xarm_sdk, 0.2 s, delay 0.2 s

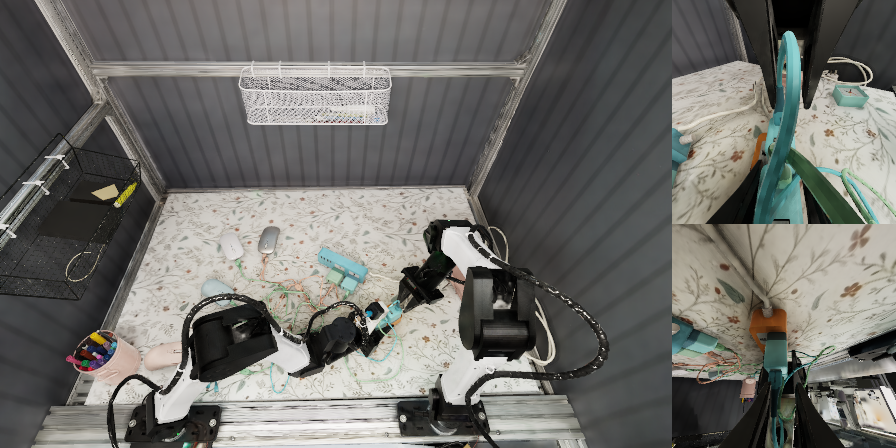R 239 -240 105, -26 46 -85, -87 -49 0, 26. L 218 -193 50, 50 -82 -29, -85 -52 0, 41. Camera -124 -63 885, 63 -1 -78, -2 -100 0
right.set_servo_cartesian([238.7, -240.5, 104.8, 179.9, 31.7, -60.6])
right.set_gripper_position(232)
left.set_servo_cartesian([217.9, -192.6, 49.6, -179.5, -73.3, -59.0])
left.set_gripper_position(361)

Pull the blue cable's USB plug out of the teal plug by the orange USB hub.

right.set_servo_cartesian([242.6, -239.0, 93.1, 180.2, 29.8, -59.4])
right.set_gripper_position(231)
left.set_servo_cartesian([224.3, -208.0, 54.7, -180.2, -75.3, -58.9])
left.set_gripper_position(351)
